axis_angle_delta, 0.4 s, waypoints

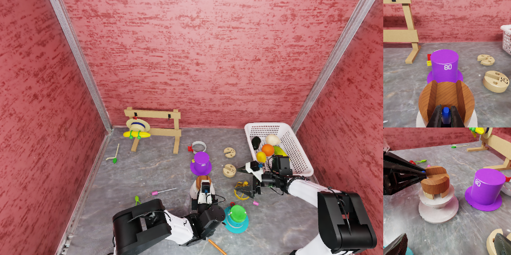R 323 -143 132, 20 93 -31, 98 -21 -1, 87. L 290 11 120, 98 -2 -17, -2 -100 0, 8. Camera -97 72 888, 69 0 -72, 1 -100 2

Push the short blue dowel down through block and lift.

right position: 0.0 0.0 0.1; rotation: -0.07 0.98 -0.19 0.1; gripper: 8.8
left position: -0.1 0.0 -0.2; rotation: 0.61 0.12 -0.78 0.3; gripper: 0.0
